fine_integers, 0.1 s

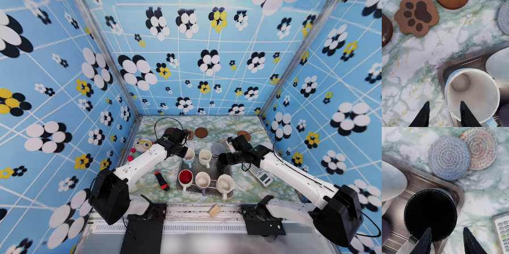R 259 -170 129, 36 11 -93, 25 -97 -2, 38. L 308 129 136, 40 -19 -89, -44 -90 0, 39. Camera -46 67 798, 64 1 -77, 0 -100 -1
25929,-17006,12947,-29957,-3790,-5869,3798,30765,12855,13618,28852,-6755,6831,3872

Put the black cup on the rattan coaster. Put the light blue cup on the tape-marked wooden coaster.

26684,-17804,12980,-30023,-3171,-6999,3662,30767,12854,13614,28858,-6749,6816,3730
